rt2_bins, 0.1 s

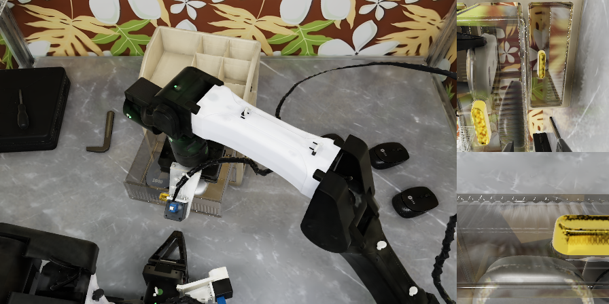R 271 63 142, 17 -3 -99, 24 97 1, 55. L 158 96 90, 98 -17 -8, -7 2 -100, 27. Camera -125 4 779, 57 0 -82, 0 -100 0

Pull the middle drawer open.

0 128 128 124 126 129 128 122 128 128 128 128 128 128 180
